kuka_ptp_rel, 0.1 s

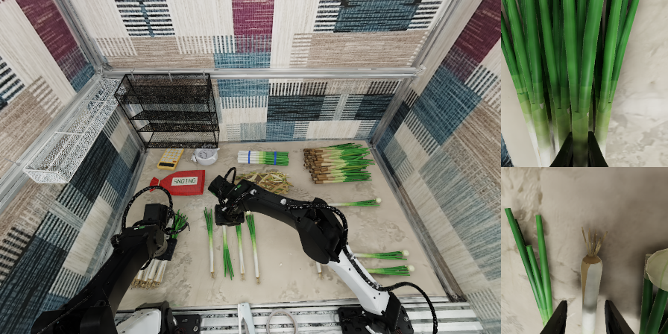R joints 52 143 123 -53 -10 47, 318 147 20, 3 34 -94, 11 -93 -34, 36. L joints 3 69 36 -44 -13 13, 216 354 50, 19 25 -95, -14 -95 -28, 13. Camera -45 51 798, 63 -1 -78, -4 -100 -1

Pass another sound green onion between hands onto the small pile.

R: PTP_REL {A1 -0.02, A2 0.06, A3 0.04, A4 0.00, A5 0.01, A6 -0.02}
R: GRIP(20.5)
L: GRIP(27.8)
